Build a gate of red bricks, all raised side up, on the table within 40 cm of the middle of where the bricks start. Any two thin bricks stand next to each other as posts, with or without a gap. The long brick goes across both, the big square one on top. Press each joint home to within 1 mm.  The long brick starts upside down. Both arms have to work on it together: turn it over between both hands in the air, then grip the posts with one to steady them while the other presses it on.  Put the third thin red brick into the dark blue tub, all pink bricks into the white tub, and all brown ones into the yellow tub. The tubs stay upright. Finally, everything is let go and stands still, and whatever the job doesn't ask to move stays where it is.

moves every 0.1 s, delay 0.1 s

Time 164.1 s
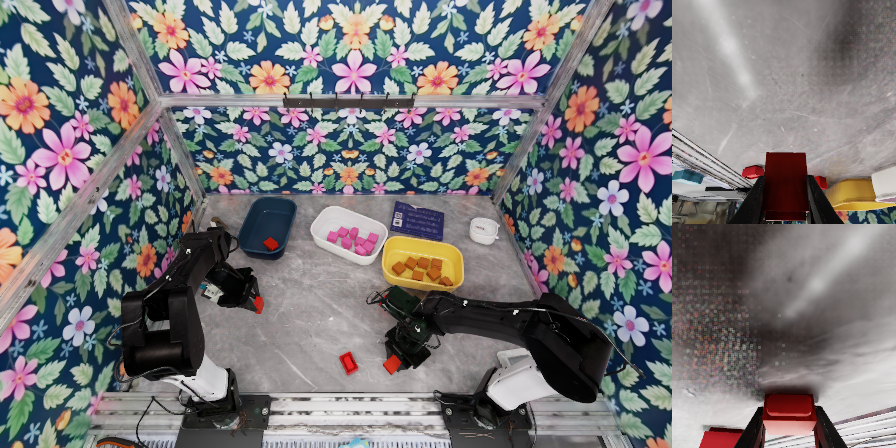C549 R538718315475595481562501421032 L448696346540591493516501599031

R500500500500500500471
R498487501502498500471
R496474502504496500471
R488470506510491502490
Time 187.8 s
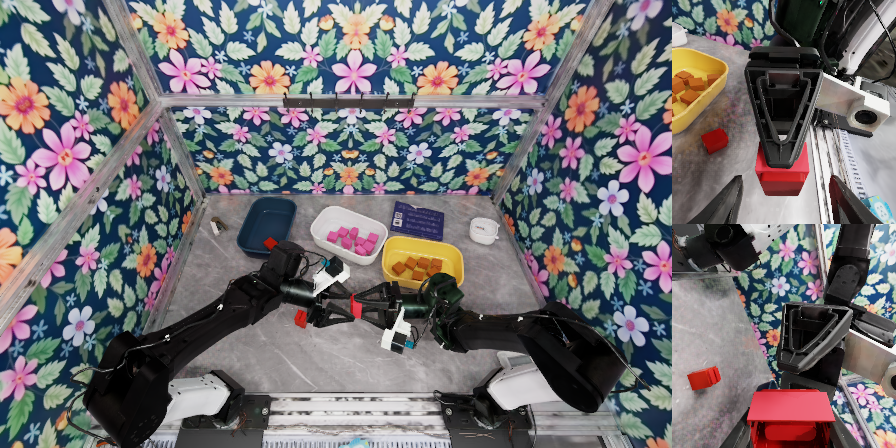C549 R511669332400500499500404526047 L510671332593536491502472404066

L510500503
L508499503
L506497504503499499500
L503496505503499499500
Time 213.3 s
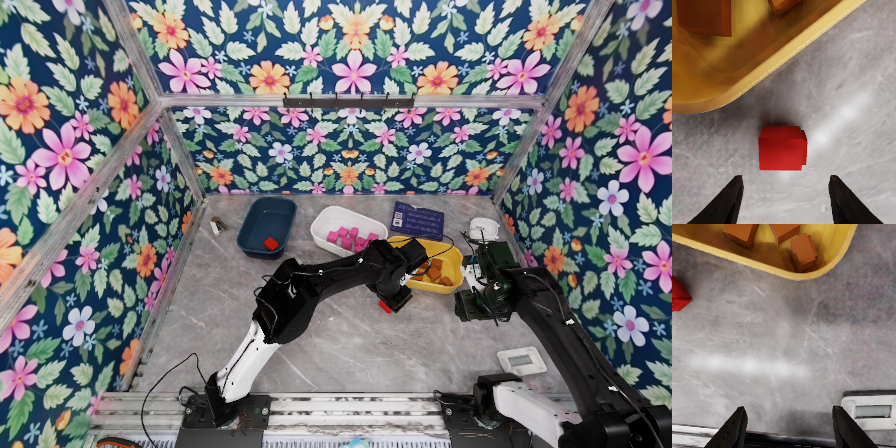C549 R583687338497597526599500511061 L537706355515598514567500426066

L500498500
L500498500
L500498500
L500498500
L500498500
L500498500
L500498500
L500498500
L500498500
L500498500
L500498500
L500498500
L500498500
L500498500
L500498500
R508498499 L501507501
R516495497 L501516502
R525491495 L502525503
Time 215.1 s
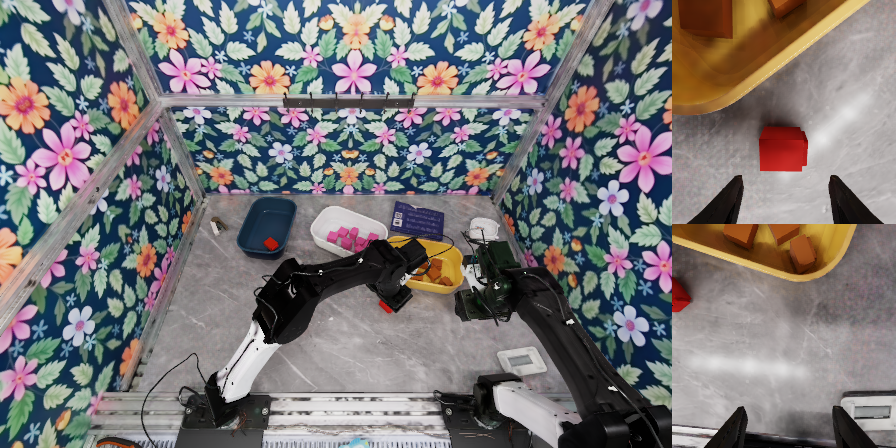C549 R585687338498596526600499510061 L538706355515598514567500426066

R529486492 L503531503
R528483491500495501500 L504531504
R525482492500493501500 L504532504
R519484491500492502500 L502526503
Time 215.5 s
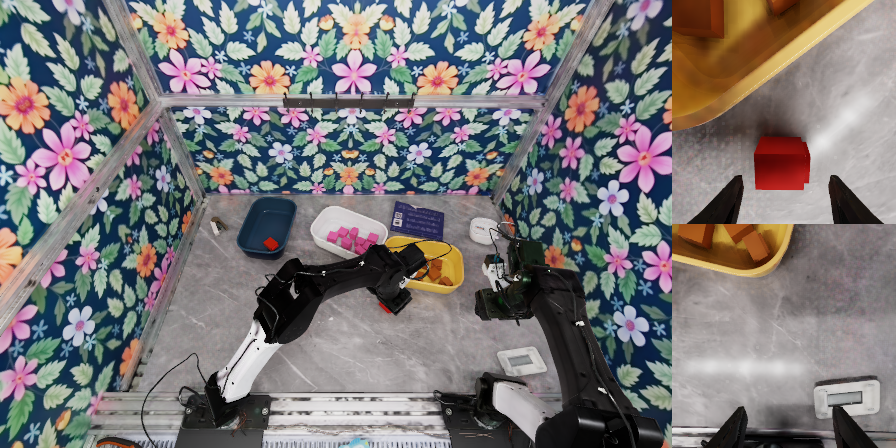C549 R595685337501597526600498504061 L538710356517597515567500426066

R514487492499491502500 L501520502
R509490493499492503500 L500514501
R505492495499492503500 L499513500
R500494497499494503500 L498514500498500502500
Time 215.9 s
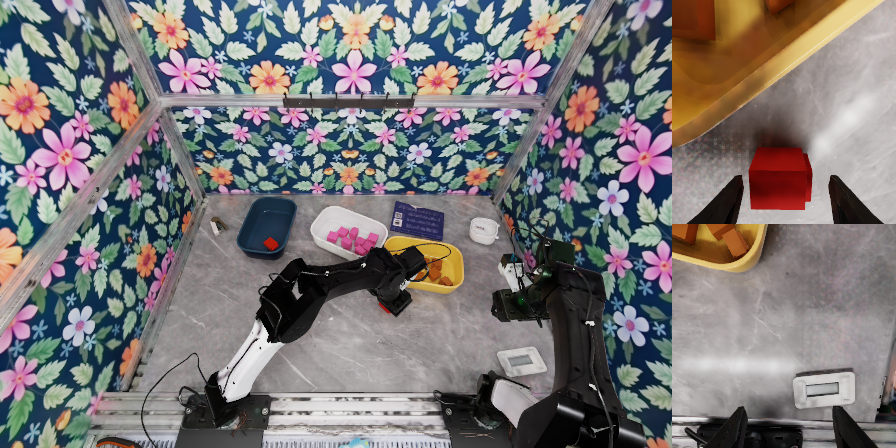C549 R603681334502596526600497505061 L539714356517597515567500426066

R496495499500494503500 L498514500498500503500
R494496500500496503500 L497513500498500503500
R494496500500497503500 L498508500
R495496500500498503500 L499500501500500500460
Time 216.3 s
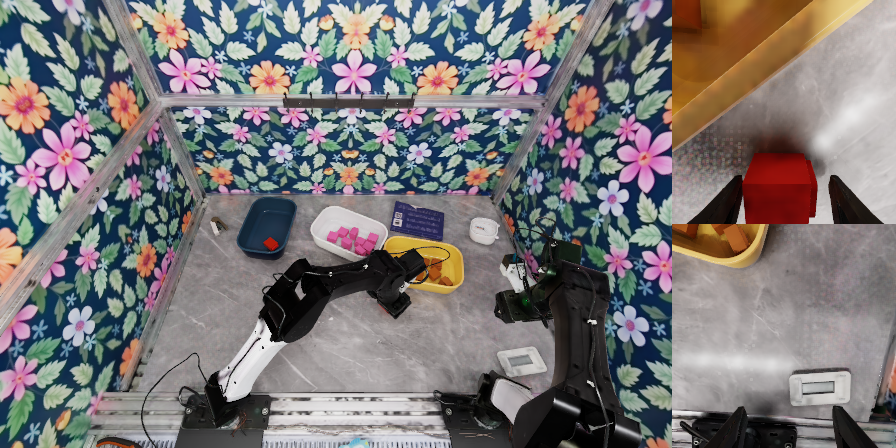C549 R605680334501597526600497509061 L539717356515598514567500426066

R495497500500498503500 L500496502500500499460
R496497500500498503500 L500496501500500499460
R497499499 L501496501500500499460
L501487500500500499460
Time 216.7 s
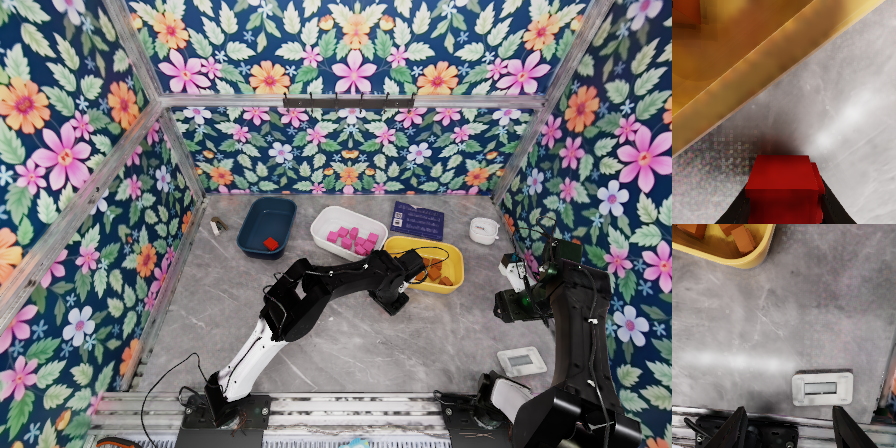C549 R604680334499597526599499511061 L538718356514598513567500426042

L501477499500500499460
L502472494501508499490
L502469490501516499490
L501472484501523499490
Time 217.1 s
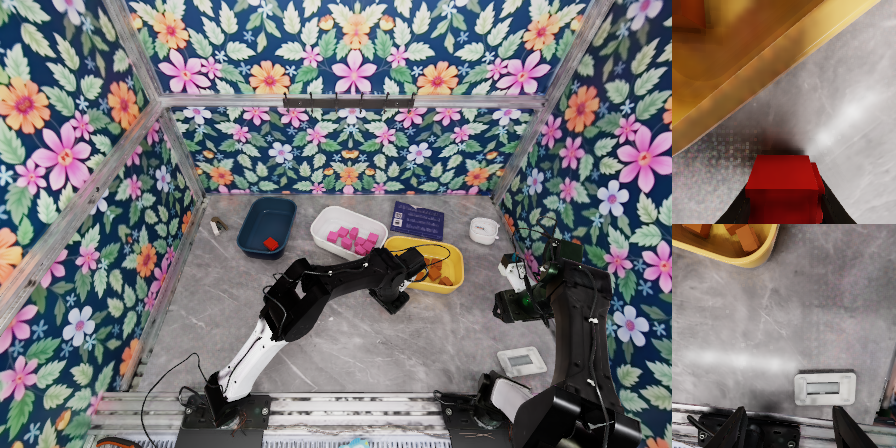C549 R603679334497597525599500512061 L538716356514598513566501425042

L502472481501526498490
L503474480502528497490
L502479477501529497490
L502485474500530498490
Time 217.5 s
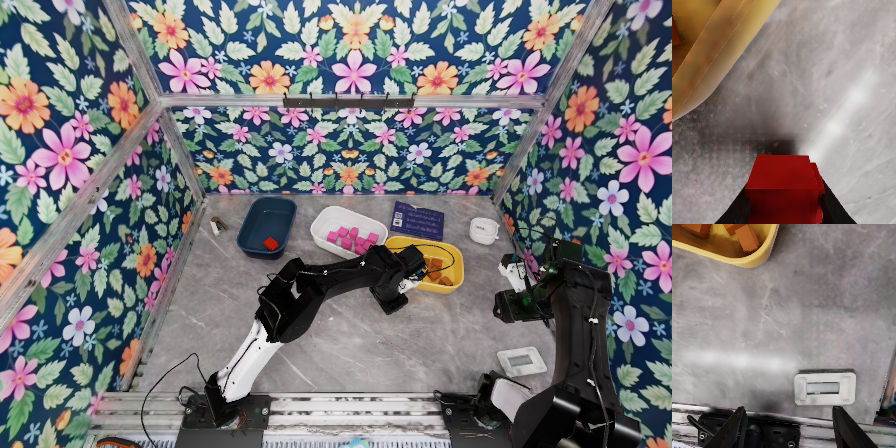C549 R603679334497597525599500511061 L537712353516598509546501411042

L502487475500530498490
L502487475500530498490
L502486475501531497490
L503486475501531497490
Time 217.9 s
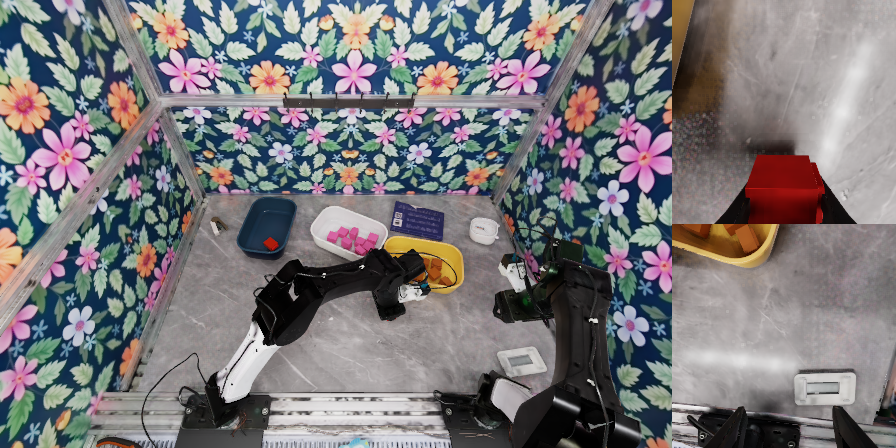C549 R603679334497597525599500511061 L537712348517598504520500402042

L503487475500531497490
L503488476500530497490
L501490476500528497490
L500489480500521498490
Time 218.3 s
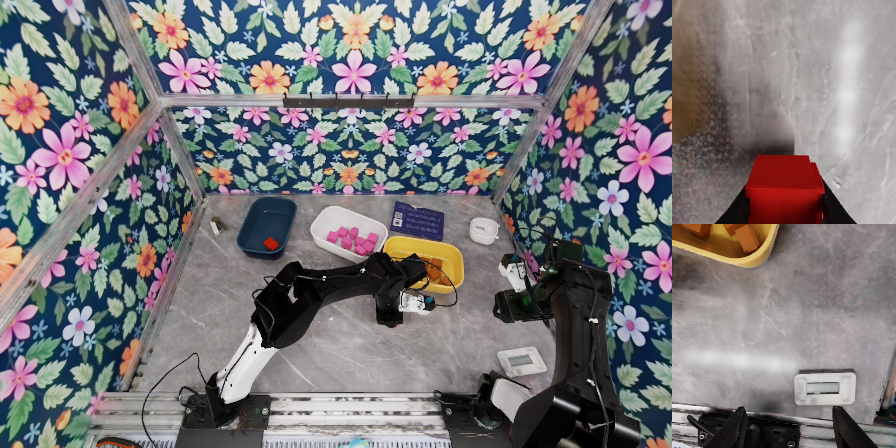C549 R603679334497597525599500511061 L538712343518598499492500400042

L501490482500517497490
L502491485500514497490
L501493486499513497490
L503494489499509496490
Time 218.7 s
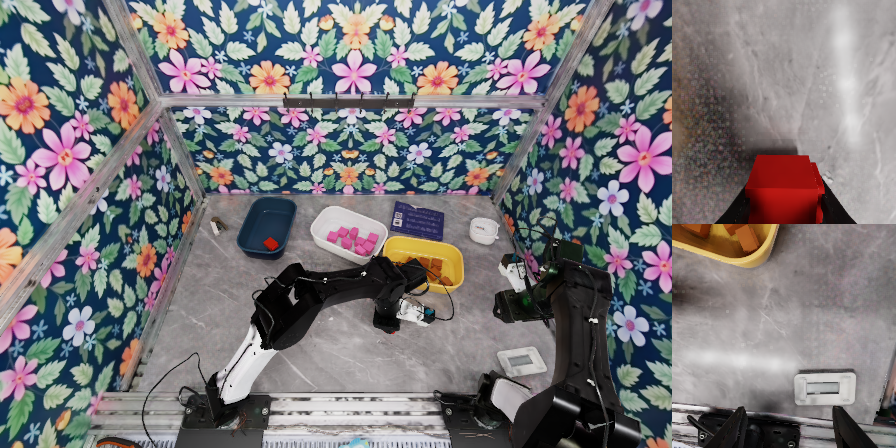C549 R603679334497597525599500511061 L537713340517598495476500403042

L504496490499506496490
L503498491499504497490
L504495492500503497490
L505494493500502497490
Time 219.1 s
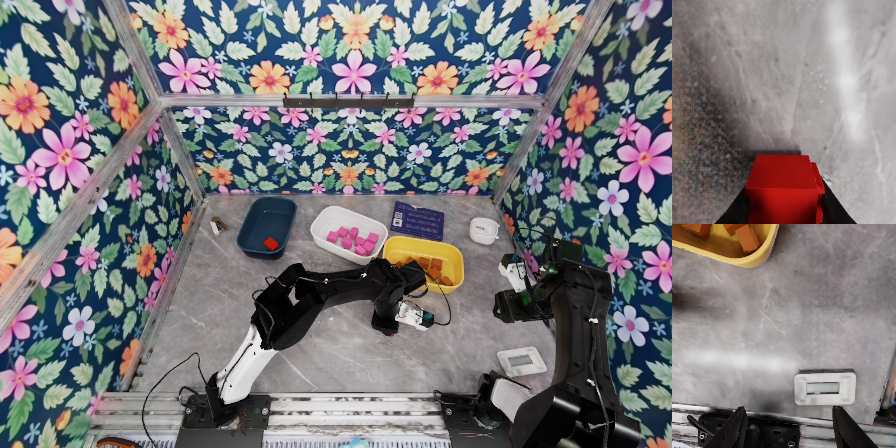C549 R603679334497597525599500511061 L536715339517598494471499404042

L504493492499502497490
L503493493499502497490
L503493493499501497490
L503493493
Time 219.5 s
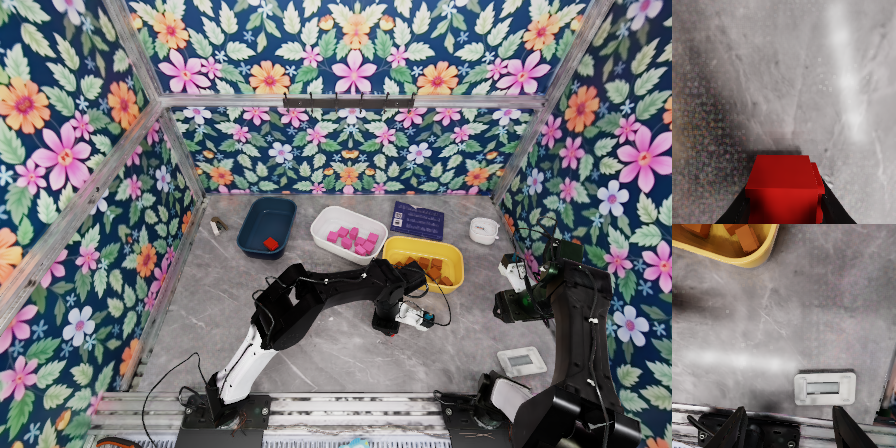C549 R603679334497597525599500511061 L537715339517598494471500404042

L503492493
L504491496
L503492498
L501496500
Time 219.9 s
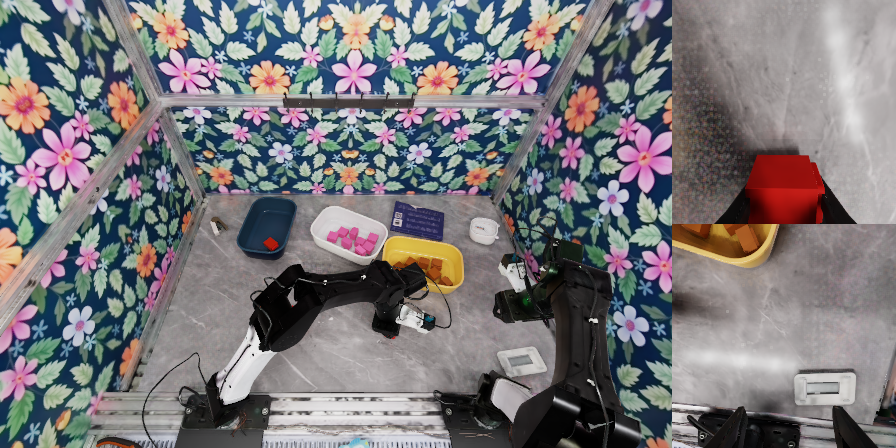C549 R603679334497597525599500511061 L538714337519598493469500405042

hold
L499502500
L499502500
hold
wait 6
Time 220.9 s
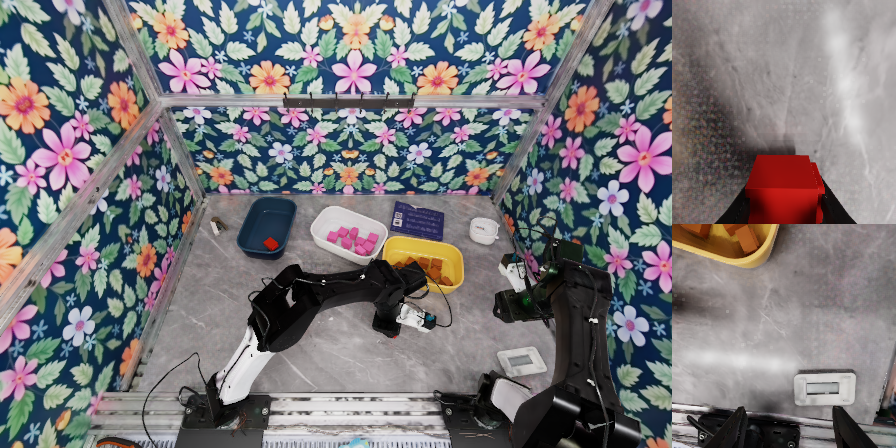C549 R603679334497597525599500511061 L538713337520598494470500405042

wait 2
L499506501
L499510501
L499513501
L500514501
L501511502
L501509502
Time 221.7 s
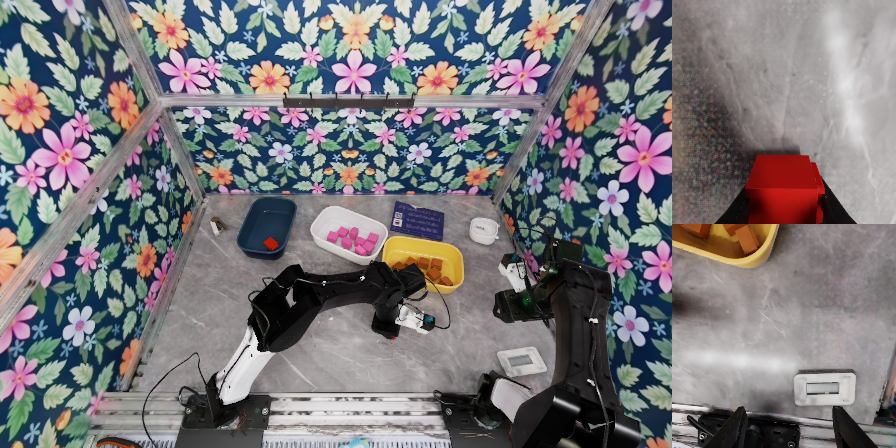C549 R603679334497597525599500511061 L537715337520598494470500405042

L500508501
L499509501
R495501500500495498500 L499509501
R490502500500489496500 L499508501
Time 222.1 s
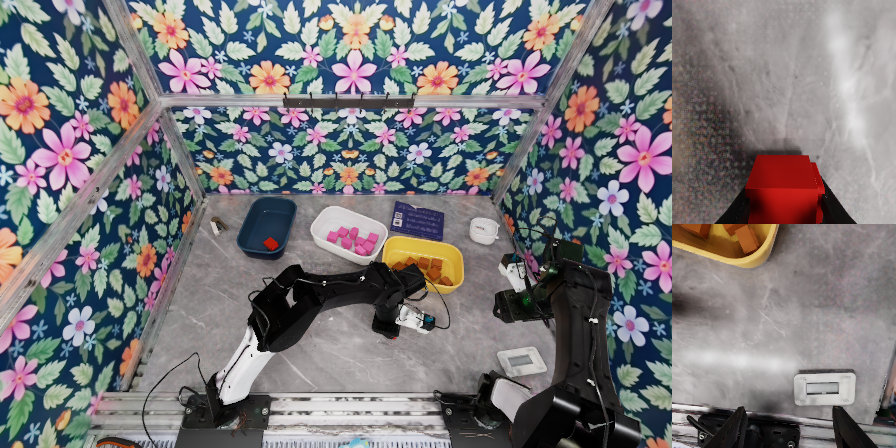C549 R603679334497597525599500511061 L538715337521598494470501405042

R484504500500483494500 L499508500500501502523
R479506499500477493500 L499506500500501502523
R478509497499475493500 L499503500500501501520
R479511496498474492500
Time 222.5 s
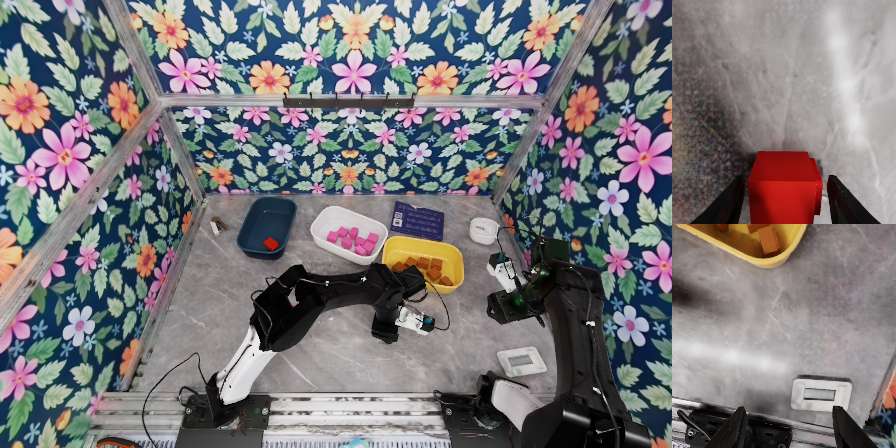C549 R599679334498597526596495528061 L538717337520598493470500405063

R479511497498474492491 L500490501
R479511497498474491491 L500481501
R480510497499474491495 L492471501501496500500
R480510496499474491500 L485462502501491499500
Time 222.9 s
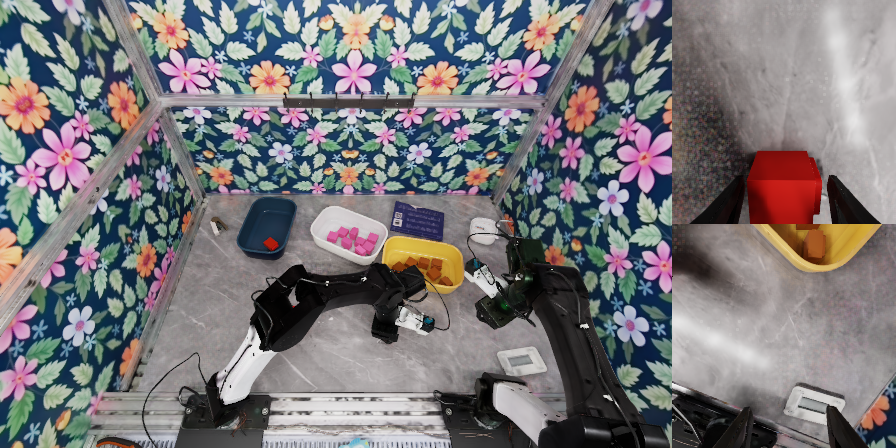C549 R592681334498597524586489550053 L538717337519598493470499405063

R481510496499474491500 L473461501501485499500
R481510497499474491500 L464459501502480498500
R481510497499474491500 L458465503502477498500
R481511497498474491500 L457472505502475498500
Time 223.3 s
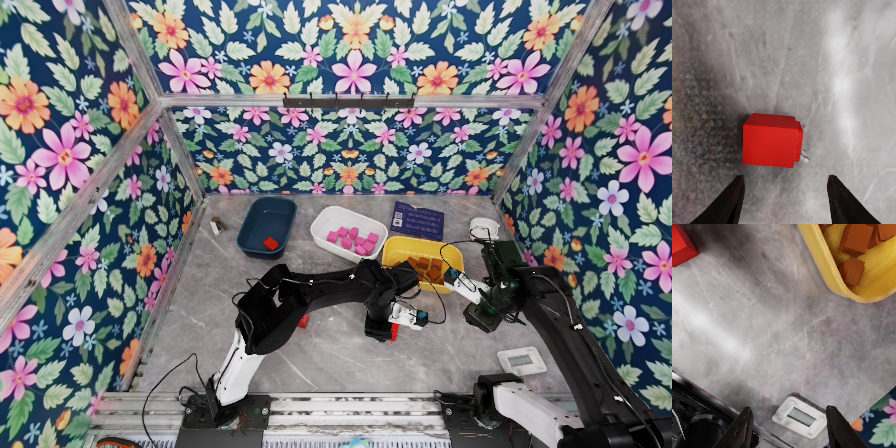C549 R585683334499597524568483571053 L532710336519598494478499402063

R481512497498474491500 L458477505502474498500
R481513497497474490500 L460478506503473497500
R481513497498474490500 L462478507504473496500
R481512497498474490500 L462477507504473496500
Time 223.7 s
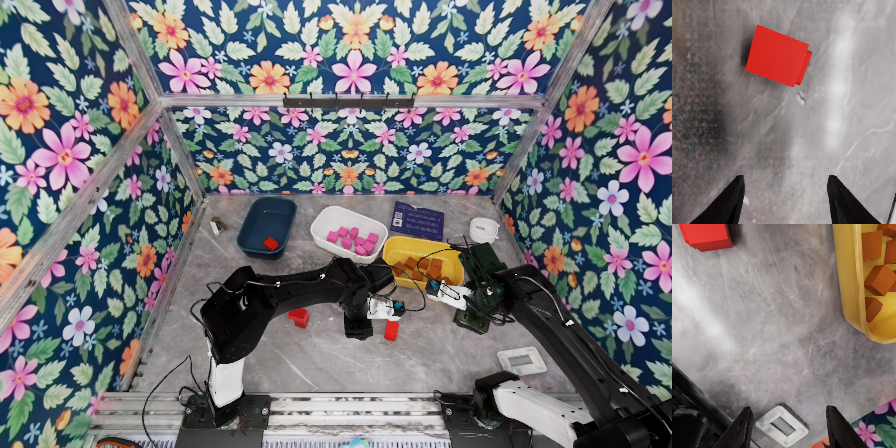C549 R577685334500597523541479589053 L515705335518598499505498400063

R482512497498474490500 L462478507504473496500
R482512497498474490500 L461479507504473496500
R482512497498474490500 L460481506504474497500
R482512497498473490500 L460481506504474497500
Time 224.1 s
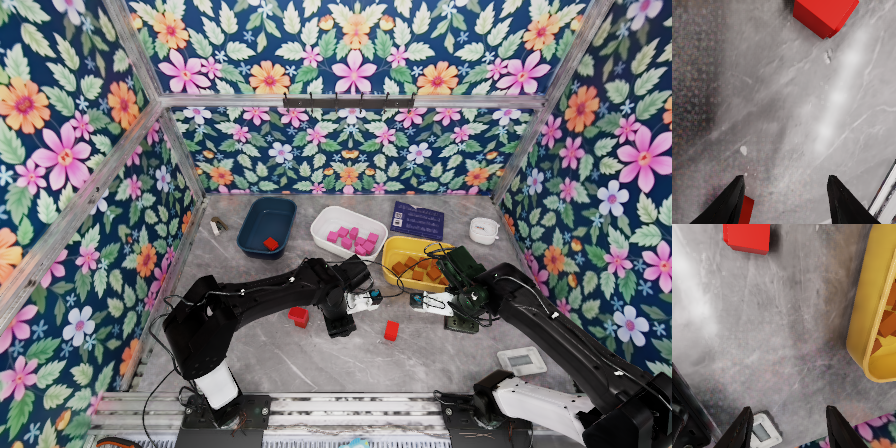C549 R570687334502597523514477596053 L502701335519598505530499405063

R482511497499473490500 L459482505504474497500
R481511497499473490500 L457483503503474498500
R481510498499473490500 L455484502502474499500
R481510498499473490500 L455485502502474499500
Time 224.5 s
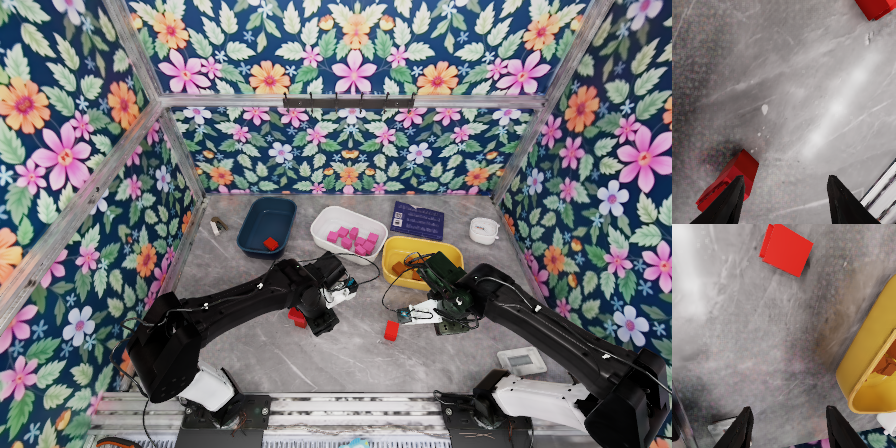C549 R564689334503597523490477597053 L492698336519597511550500413063

R481509499499473490500 L454486501502474500500
R480507499500472490500 L453487499501474500500
R479505500500472491500 L453487499501474500500
R478504501500472491500 L453487498501475500500
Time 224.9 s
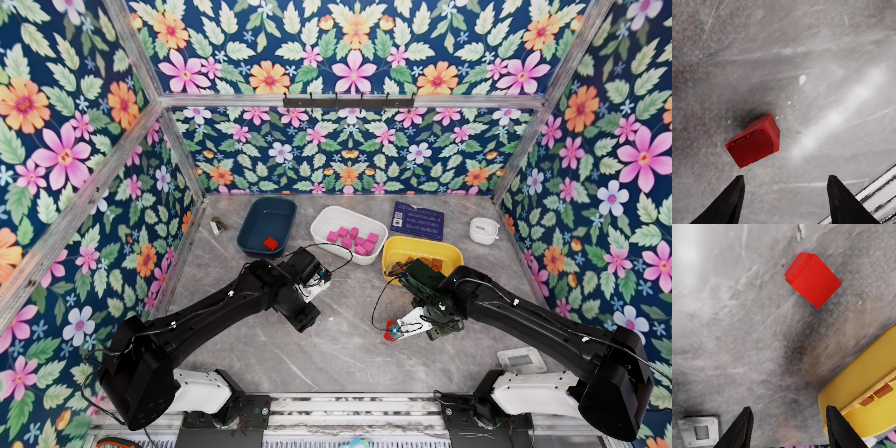C549 R557693333506597522459482590053 L477694338517597517572500431063

R479504501500472491500 L453488497501475501500
R479505500500471491500 L453489496501476501500
R479506499500471491500 L453491496501476501500
R479506499500471490500 L453491495501476501500
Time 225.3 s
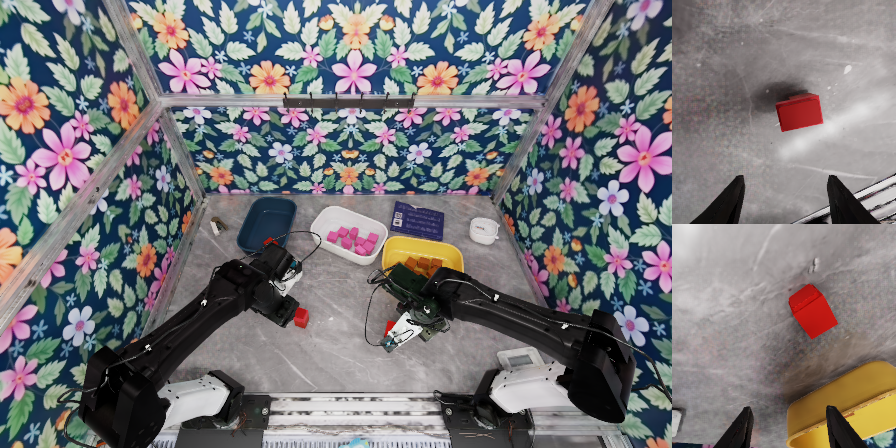C549 R551694334507597524439485577053 L465691338513597521586500449063

R479507499500471490500 L456492495501477501500
R481507500500473491500 L461493495500480501500
R486506499500478492500 L470495495500485501500
R488506499500480493500 L476496495500488501500
